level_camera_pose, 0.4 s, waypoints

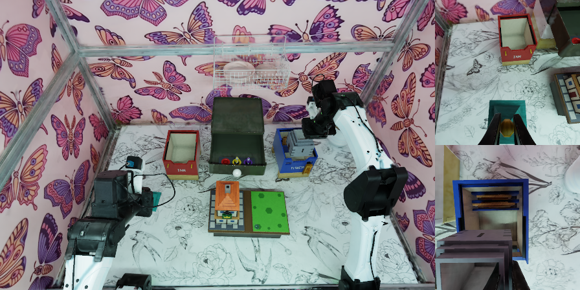R 325 689 606, 0 94 34, 100 -1 4, 12. L -214 632 354, 9 66 74, 99 1 -12, 13. Camera 906, -1 77 64, 100 1 0
R581672401500594534600499504012 L447658339509566574599501488013

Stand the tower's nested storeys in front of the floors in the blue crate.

R581679406499594534600499505000 L447658339508567574599501488006
